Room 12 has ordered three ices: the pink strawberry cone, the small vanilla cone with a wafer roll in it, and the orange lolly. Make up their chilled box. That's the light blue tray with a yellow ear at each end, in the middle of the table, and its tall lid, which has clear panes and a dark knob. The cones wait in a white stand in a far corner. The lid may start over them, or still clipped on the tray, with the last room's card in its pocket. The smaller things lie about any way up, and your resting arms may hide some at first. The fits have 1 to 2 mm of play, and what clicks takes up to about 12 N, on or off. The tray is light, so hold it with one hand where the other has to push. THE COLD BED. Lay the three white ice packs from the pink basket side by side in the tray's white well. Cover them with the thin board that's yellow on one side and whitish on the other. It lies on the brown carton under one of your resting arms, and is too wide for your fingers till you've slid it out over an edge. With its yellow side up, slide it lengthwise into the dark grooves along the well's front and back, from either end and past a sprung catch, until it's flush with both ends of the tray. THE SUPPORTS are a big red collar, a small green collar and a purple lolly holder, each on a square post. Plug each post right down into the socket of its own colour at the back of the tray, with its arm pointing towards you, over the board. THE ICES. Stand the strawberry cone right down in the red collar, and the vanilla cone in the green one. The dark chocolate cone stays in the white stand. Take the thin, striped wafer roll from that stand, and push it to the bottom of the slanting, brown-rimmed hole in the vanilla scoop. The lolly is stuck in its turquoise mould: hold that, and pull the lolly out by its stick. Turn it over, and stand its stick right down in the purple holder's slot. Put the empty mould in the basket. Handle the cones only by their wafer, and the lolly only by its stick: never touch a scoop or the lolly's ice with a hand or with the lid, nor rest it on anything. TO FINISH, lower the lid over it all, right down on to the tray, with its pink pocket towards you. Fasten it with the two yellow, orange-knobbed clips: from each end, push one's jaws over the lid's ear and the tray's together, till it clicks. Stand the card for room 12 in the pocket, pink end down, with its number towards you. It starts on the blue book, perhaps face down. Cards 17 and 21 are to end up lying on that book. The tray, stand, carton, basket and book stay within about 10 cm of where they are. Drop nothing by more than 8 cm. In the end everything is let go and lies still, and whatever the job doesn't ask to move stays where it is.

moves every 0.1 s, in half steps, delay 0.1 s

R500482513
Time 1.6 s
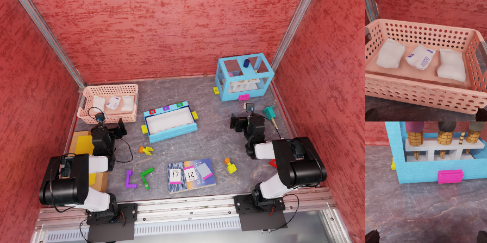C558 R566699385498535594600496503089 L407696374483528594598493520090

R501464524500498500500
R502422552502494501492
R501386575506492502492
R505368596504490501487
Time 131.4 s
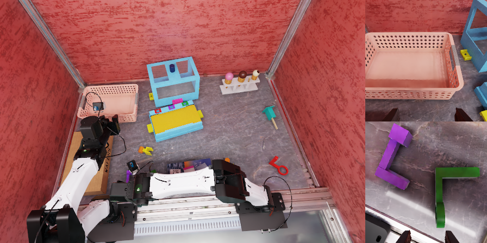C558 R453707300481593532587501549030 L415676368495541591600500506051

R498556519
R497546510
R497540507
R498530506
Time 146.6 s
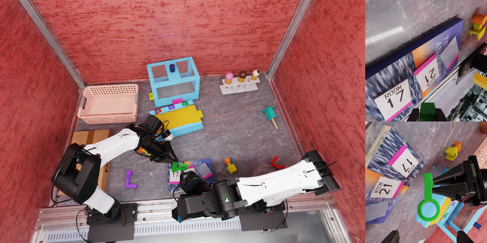C558 R495682300459570559435433535052 L486702324569569476571430504013

R453546537522494502500
R464530533516496505500
R480512522511498506500
R494504521507502503500
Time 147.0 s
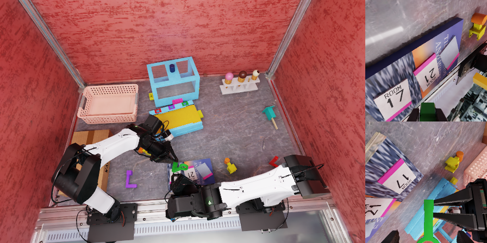C558 R487692303457565562432431524052 L486702324569569476571430504013

R503500518507504501500
R509502517506506499500
R512502517506506499500
R513502516506506499500
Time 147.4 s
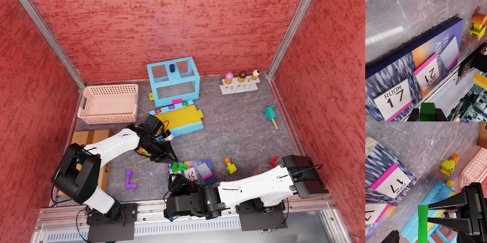C558 R486692303455564562432430524052 L486702324569569476571430504013

R514504514504506498500
R511502509
R506500505
R505500504
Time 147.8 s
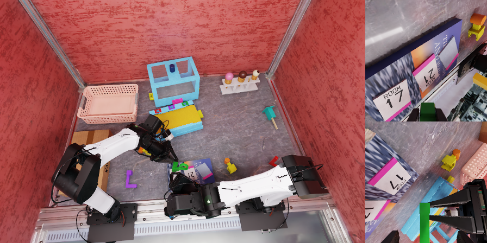C558 R487692305457563565432430523052 L486701325569569477571430504013

R504500501
R504500501
hold
hold
hold
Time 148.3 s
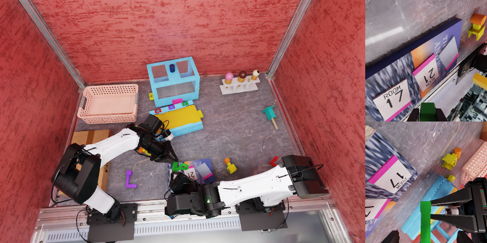C558 R487692305458563565432430524052 L486701325569569476571430504013

hold
hold
R494508508501500498500
R488518516
R481528523
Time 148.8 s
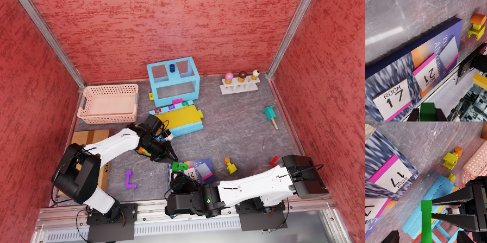C558 R488692306458563565433430524052 L486701325569569476571430504013

R477532523502498497500
R476530514502494497500
R474524507501492498500
R475520506500492500500
